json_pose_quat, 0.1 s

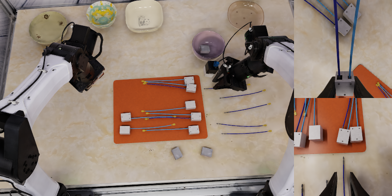R 380 -190 42, -3 56 -83, 100 3 -1, 23. L 377 225 89, 25 2 -97, 71 -68 17, 24. Camera 6 12 853, 37 4 -93, 1 -100 -4
{"right": {"position": [0.380, -0.190, 0.042], "rotation": [0.216, -0.665, -0.686, -0.202], "gripper": 0.023}, "left": {"position": [0.377, 0.225, 0.089], "rotation": [0.039, 0.910, 0.395, 0.121], "gripper": 0.024}}

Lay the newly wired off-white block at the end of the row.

{"right": {"gripper": 0.024}, "left": {"position": [0.375, 0.241, 0.092], "rotation": [0.038, 0.857, 0.508, 0.078], "gripper": 0.000}}
